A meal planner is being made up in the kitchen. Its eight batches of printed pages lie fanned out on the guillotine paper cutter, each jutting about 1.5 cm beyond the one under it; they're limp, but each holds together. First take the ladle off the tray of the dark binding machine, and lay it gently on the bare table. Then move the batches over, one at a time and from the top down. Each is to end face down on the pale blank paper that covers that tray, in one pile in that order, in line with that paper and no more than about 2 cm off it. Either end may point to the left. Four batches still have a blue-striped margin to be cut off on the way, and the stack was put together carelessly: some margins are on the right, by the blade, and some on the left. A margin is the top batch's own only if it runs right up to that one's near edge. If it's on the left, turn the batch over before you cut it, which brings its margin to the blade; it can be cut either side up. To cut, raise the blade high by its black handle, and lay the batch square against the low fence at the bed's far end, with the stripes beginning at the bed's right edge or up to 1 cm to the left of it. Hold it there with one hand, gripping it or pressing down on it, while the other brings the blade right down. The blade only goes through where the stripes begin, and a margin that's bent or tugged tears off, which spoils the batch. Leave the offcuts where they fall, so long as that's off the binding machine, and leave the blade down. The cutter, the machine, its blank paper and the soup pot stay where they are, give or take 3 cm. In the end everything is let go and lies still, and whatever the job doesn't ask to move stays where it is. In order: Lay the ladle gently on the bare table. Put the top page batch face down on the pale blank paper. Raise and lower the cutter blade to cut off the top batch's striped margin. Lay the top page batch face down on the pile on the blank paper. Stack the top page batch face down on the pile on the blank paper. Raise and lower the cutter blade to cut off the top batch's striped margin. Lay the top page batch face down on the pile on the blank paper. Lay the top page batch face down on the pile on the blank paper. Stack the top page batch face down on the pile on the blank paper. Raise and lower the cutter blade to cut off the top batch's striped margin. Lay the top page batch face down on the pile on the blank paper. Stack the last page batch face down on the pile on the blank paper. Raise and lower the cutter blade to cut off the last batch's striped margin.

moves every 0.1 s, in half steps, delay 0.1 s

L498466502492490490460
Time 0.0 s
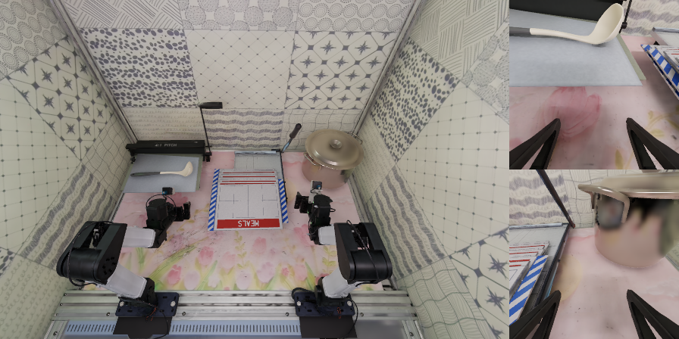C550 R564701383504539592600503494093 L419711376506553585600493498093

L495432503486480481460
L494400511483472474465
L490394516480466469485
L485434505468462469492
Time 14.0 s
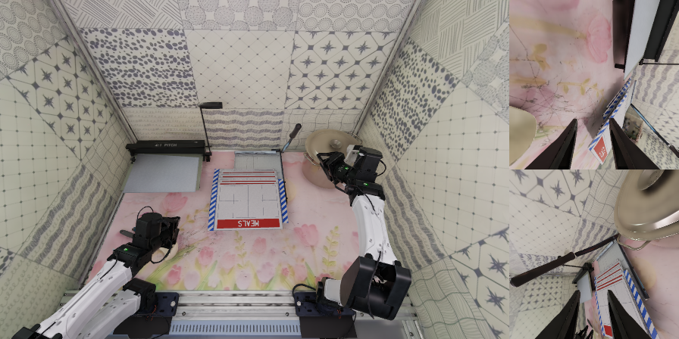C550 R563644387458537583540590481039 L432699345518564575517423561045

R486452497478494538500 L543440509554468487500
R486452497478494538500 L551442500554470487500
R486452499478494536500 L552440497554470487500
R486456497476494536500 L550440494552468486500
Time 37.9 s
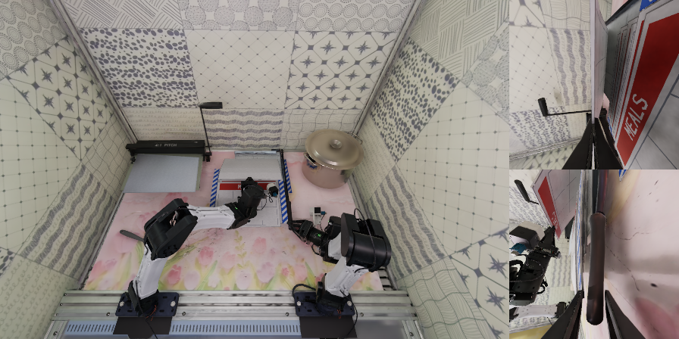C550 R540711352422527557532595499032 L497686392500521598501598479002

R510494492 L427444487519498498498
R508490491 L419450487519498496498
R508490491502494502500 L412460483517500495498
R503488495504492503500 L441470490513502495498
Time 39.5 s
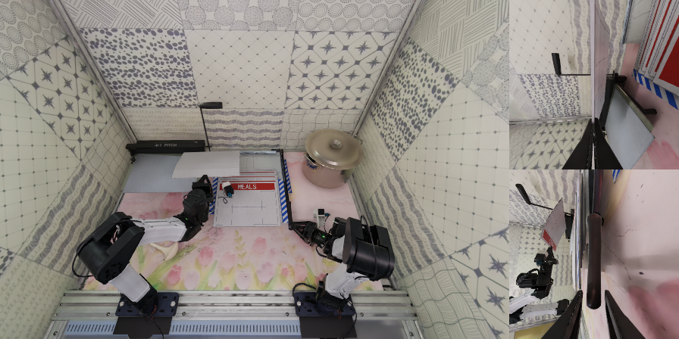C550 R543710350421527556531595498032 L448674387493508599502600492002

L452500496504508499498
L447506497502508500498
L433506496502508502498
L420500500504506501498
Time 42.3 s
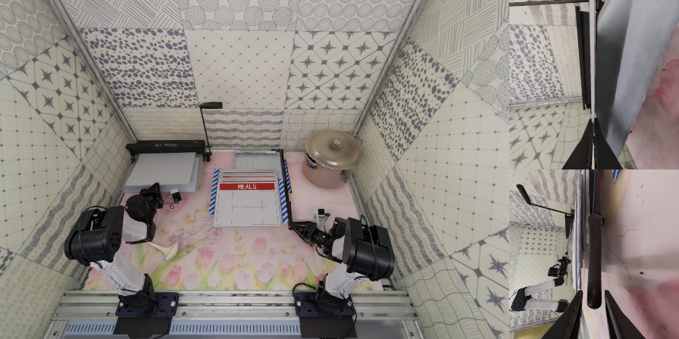C550 R543710350421526556531595498032 L397694390492515599499599485002

L507546487490504498498
L507540487492504498498
L507534487494504499498
L506530489494504499498
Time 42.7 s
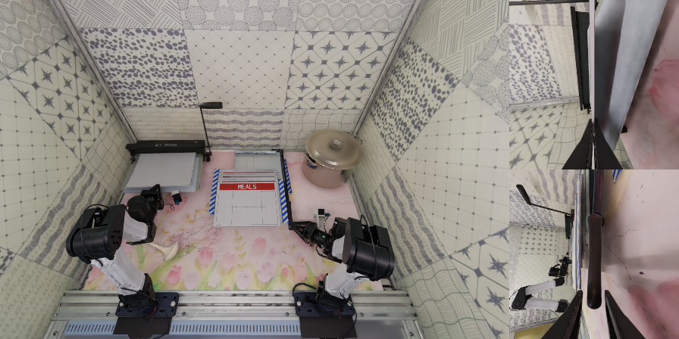C550 R543710350422527556531595498032 L397696390492517598499599483002

L506528489494504499498
L506528489494504499498
L506526489494504499498
L506524491494504499498
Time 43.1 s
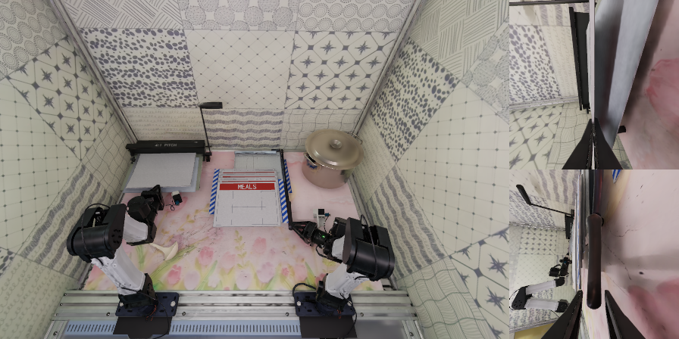C550 R543710350422527556531595498032 L397698389492518598499598482002

L505514495
L503510496
L503508496
L502508498
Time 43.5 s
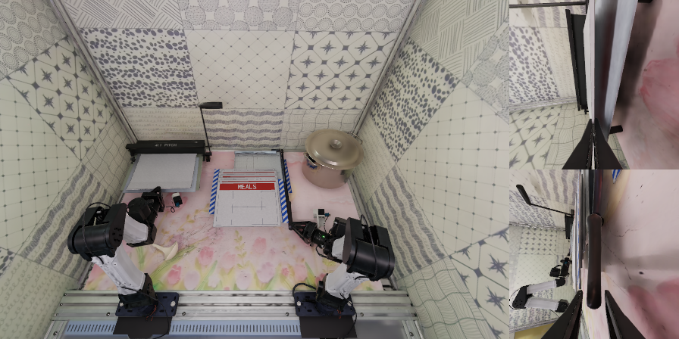C550 R543710350422527556531595498032 L397699389493518598498598482002

L502508498
L502506498
L502506498
L502506498
L502506498
L502506498
L502506498
L500506498
L500504500
L500504500
L502504500
L502504500
L500504500
L500504500
L500504500
L500504500498500498514
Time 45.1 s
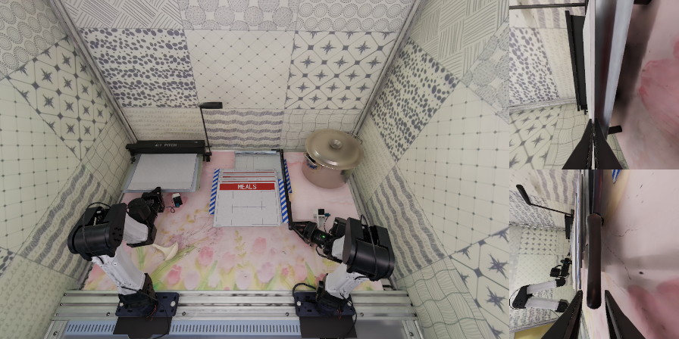C550 R543710350422527556531595498032 L397699389493518598498598481002

L500502500498500498509
L500496498500500500506
L499492494
L499490477
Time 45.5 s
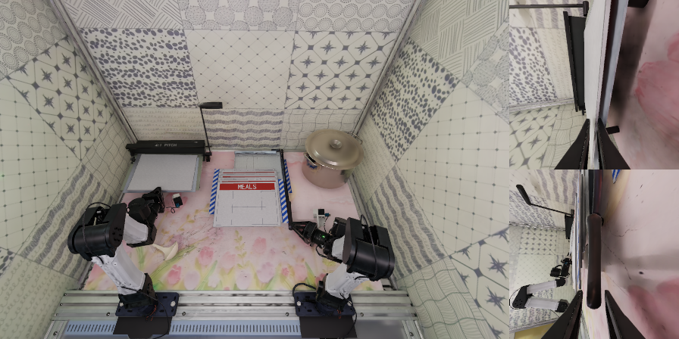C550 R543710350422527556531595498032 L398700388494520598500598480011

L500488461
L519484441502500500535
L530478433500498500535
L530464445506498499519
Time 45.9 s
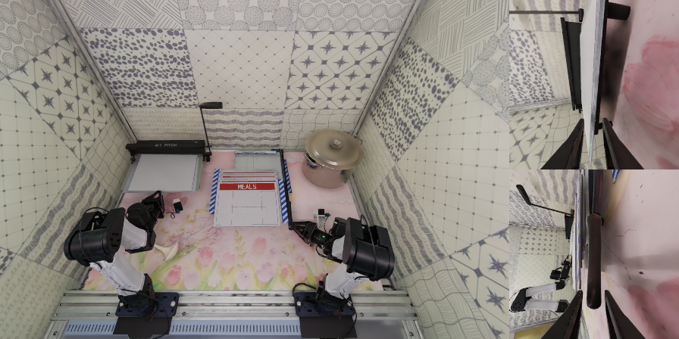C550 R543710350422527556531595498032 L401703379496526596501596474045

L541444462514498501500
L546446467516496499500
L557448461516496499500
L532452474516492499500
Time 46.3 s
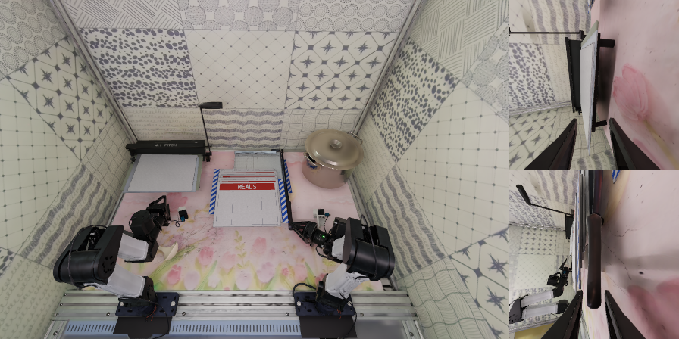C550 R543710350422527556531595498032 L412700371501526597501597474046

L527452477516490499500
L535452479517488497500
L553450470519492498500
L533452480517490497500
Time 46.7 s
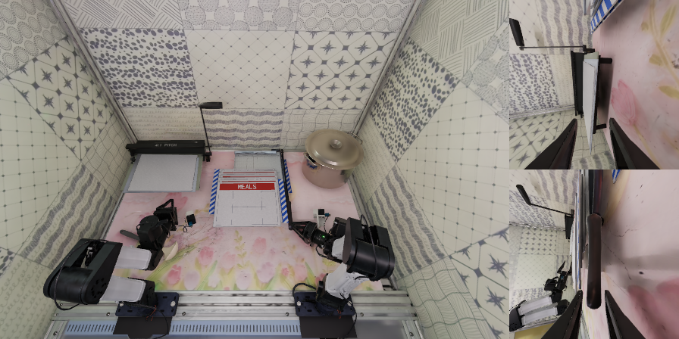C550 R543710350422527556531595498032 L423697366505523597501597476046

L523458478517484497500
L529462471515482497500
L549462461515486497500
L524460474515484495500
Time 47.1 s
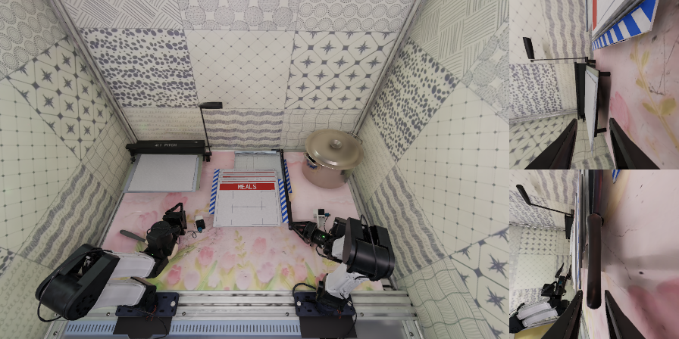C550 R543710350422527556531595498032 L433696360508523597500597477046

L514462474515480495500
L519466467515478495500
L542466454515484495500
L521466470514482493500
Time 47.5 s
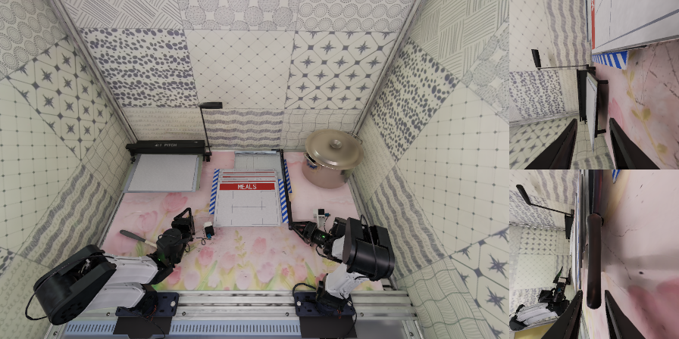C550 R543710350422527556531595498032 L442695354509521597498598479046

L514468474514478493500
L522470472514478493500
L549468461514482491500
L531460478515482487500
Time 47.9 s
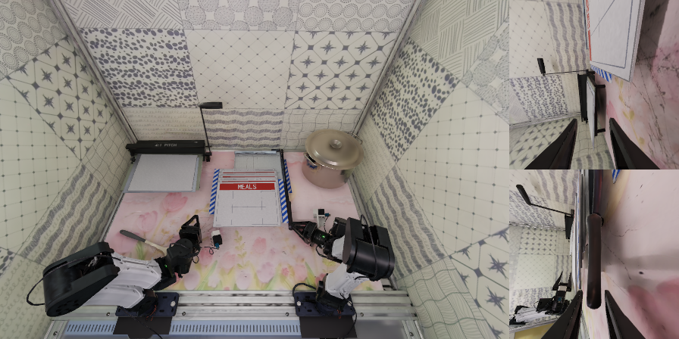C550 R543710350422527556531595498032 L450697346508521598495598480046

L530460482515478485500
L535468479515478487500
L560474470513484488500
L539472480513484486500
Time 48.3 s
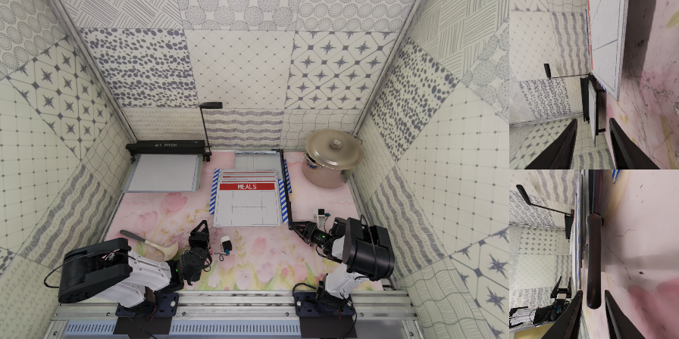C550 R543710350422527556531595498032 L459697341506518598494598483046

L537476487513482484500
L545488489511482486500
L568494488512484484500
L551482490512486482500
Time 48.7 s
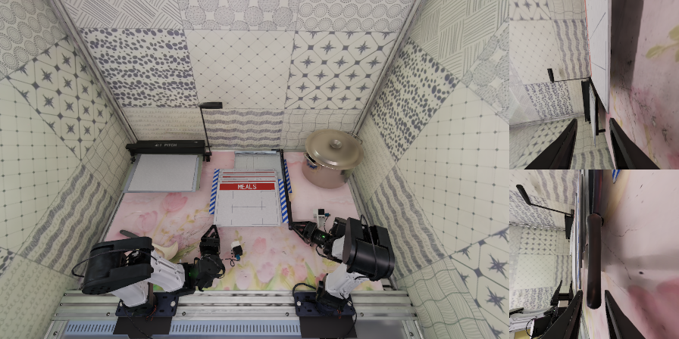C550 R543710350422527556531595498032 L469699339504515599494599485046

L544494497510486484500
L543506499509486486500
L561518501509488488500
L571516501509490486500
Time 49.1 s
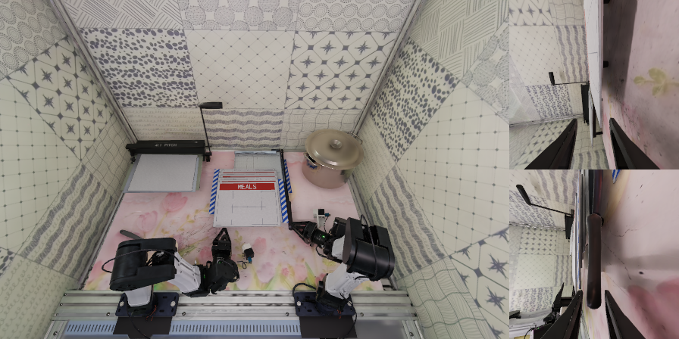C550 R543710350422527556531595498032 L477704338503514599494599486046

L575508503510490484500
L565496503510490482500
L559490510510490484500
L548486516507490485500
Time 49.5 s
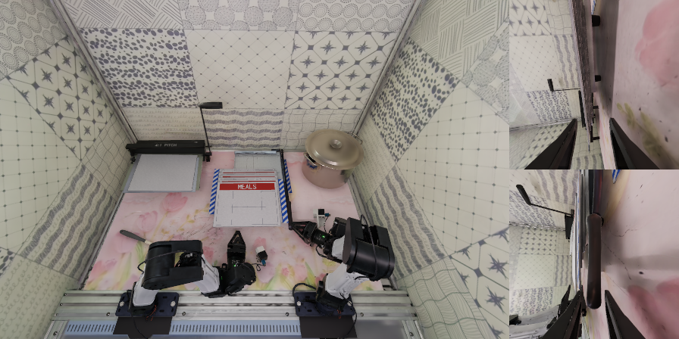C550 R543710350422527556531595498032 L489709338503513599496599487046

L541482519507490487500
L528478524504492489500
L514482530504492493500
L508484532501492494500
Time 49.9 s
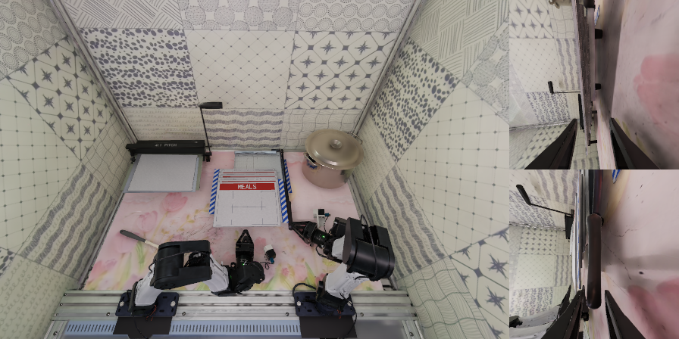C550 R543710350422527556531595498032 L495709340503513599500599487046

L507486524501494494500
L508484520501496494500
L506482520501496494500
L505478524502494492500
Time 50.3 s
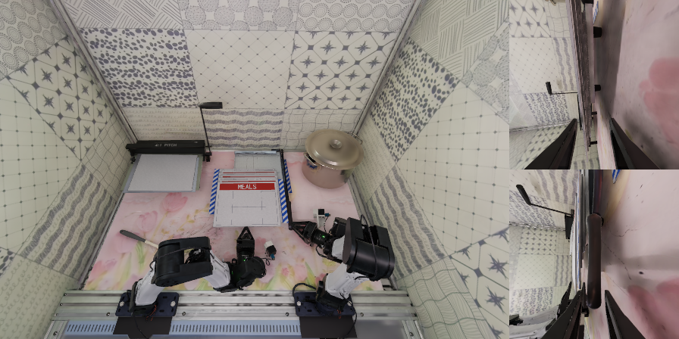C550 R543710350422527556531595498032 L495710343502514599498599486046

L505476526502494490500
L505474526502496490500
L506472520504496489500
L507470516504496489500
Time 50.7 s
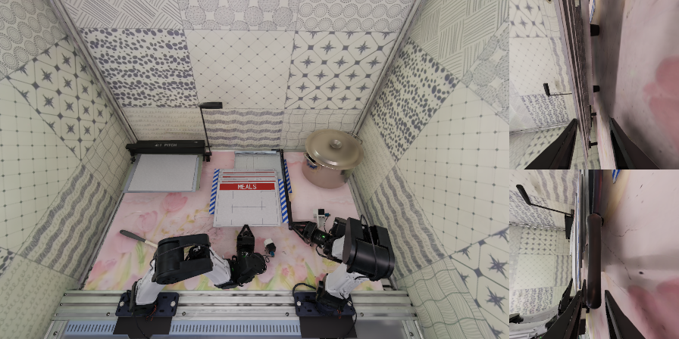C550 R543710350422527556531595498032 L495710346501516599497599484046

L508470510506496489500
L506468509506494489500
L506468509506494489500
L506468509506494489500
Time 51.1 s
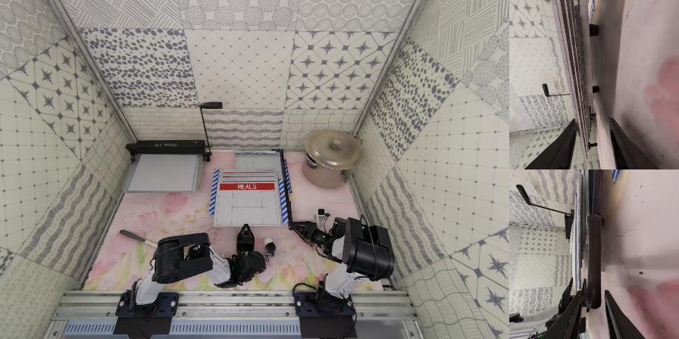C550 R543710350422527556531595498032 L495710346502516599497599484046

L505472507506494489500
L499476506506494493500
L497482504503496495500
L498486502
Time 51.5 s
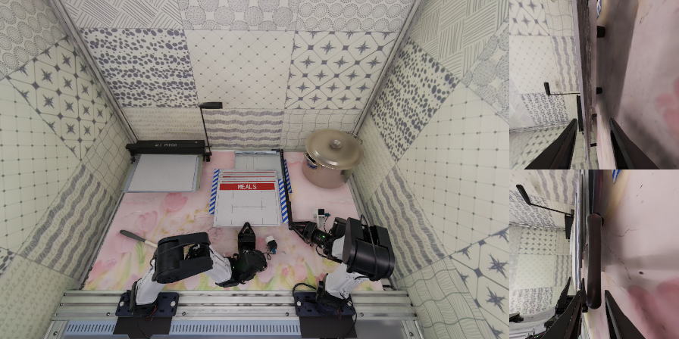C550 R543710350422527556531595498032 L496708347500515599500599485046

L500488502
L500490500
L500496500
hold
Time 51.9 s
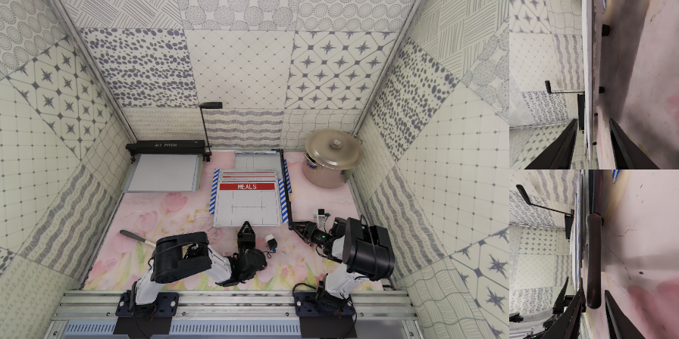C550 R543710350422527556531595498032 L496706347500514599502599486046

hold
hold
L500494500500500500460
L502484500500500500460
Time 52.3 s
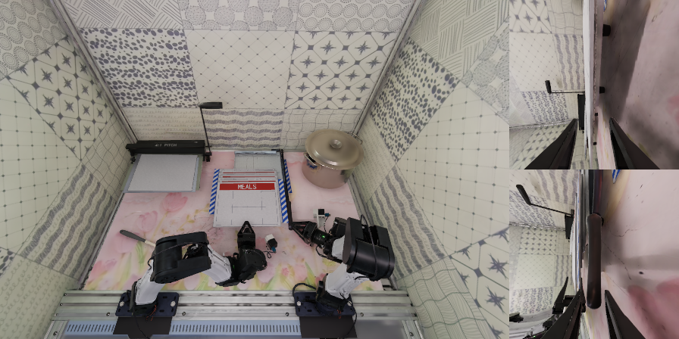C550 R543710350422527556531595498032 L496706347500514599502599486026

L502480500500500500474
L502480500500500500495
L500486500
L500492500
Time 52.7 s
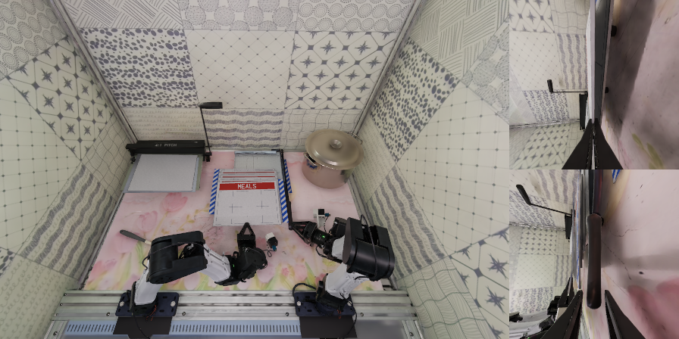C550 R543710350422527556531595498032 L496703347500513599503599487002

L500492500
L502490500
L502466502504502503498
L503442507510502502498
